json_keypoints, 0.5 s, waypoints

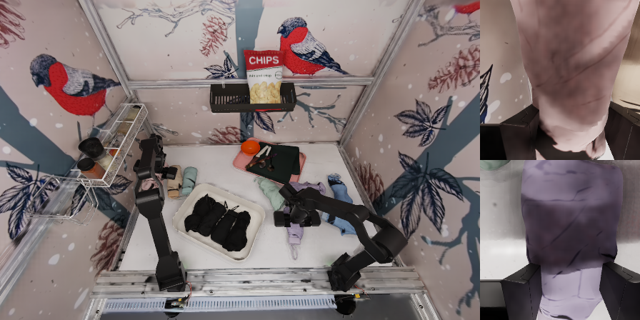R 208 -169 28, 0 0 -100, 0 -100 0, 38. L 431 481 86, -2 32 -95, -5 -95 -32, 38. Camera -131 62 875, 65 0 -76, -1 -100 -1
{"right": {"points": [208.2, -168.9, 148.3, 207.6, -139.9, 28.3, 207.7, -197.6, 28.2]}, "left": {"points": [432.7, 442.3, 199.7, 429.5, 453.7, 76.8, 432.2, 508.7, 95.6]}}

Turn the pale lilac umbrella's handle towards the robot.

{"right": {"points": [208.0, -168.6, 148.2, 207.7, -153.3, 28.2, 208.1, -183.6, 28.2]}, "left": {"points": [456.0, 457.4, 149.3, 439.0, 469.8, 30.2, 437.7, 499.1, 37.3]}}
